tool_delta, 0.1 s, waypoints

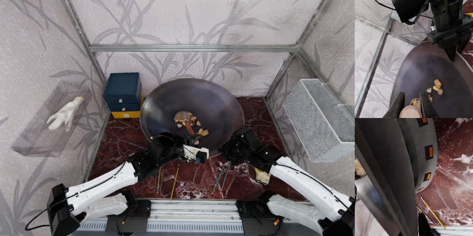R 200 718 341, -46 78 43, 36 61 -71, 6. L 77 579 328, 80 25 55, 8 85 -51, 19. Camera 881, -1 80 60, 100 1 0

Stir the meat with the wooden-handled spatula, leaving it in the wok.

R500500499500500500494 L504494498501503501481
